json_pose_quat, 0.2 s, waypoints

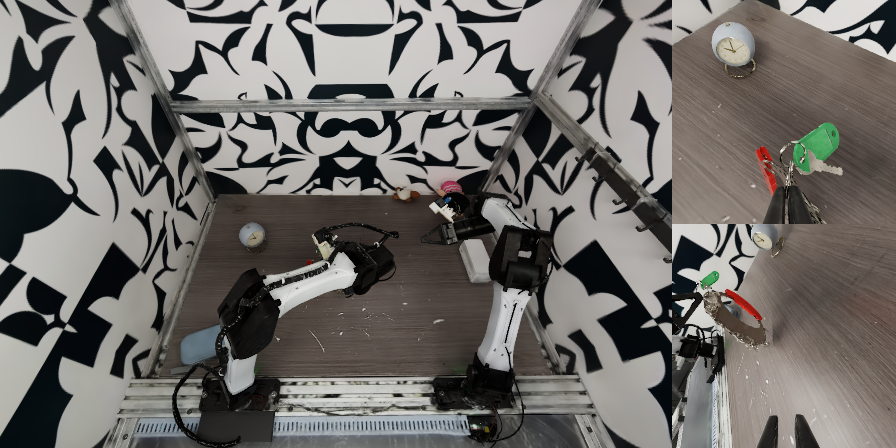R 408 -230 151, -1 92 -40, 56 -32 -76, 12. L 311 90 190, 67 47 -57, 59 -81 3, 1. Camera -116 62 885, 62 -1 -78, -1 -100 1
{"right": {"position": [0.408, -0.230, 0.151], "rotation": [0.527, -0.797, -0.249, -0.157], "gripper": 0.012}, "left": {"position": [0.311, 0.090, 0.190], "rotation": [0.132, -0.841, -0.280, -0.443], "gripper": 0.001}}

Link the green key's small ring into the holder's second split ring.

{"right": {"rotation": [0.527, -0.797, -0.249, -0.159]}, "left": {"position": [0.307, 0.090, 0.182], "rotation": [0.139, -0.850, -0.274, -0.428], "gripper": 0.000}}
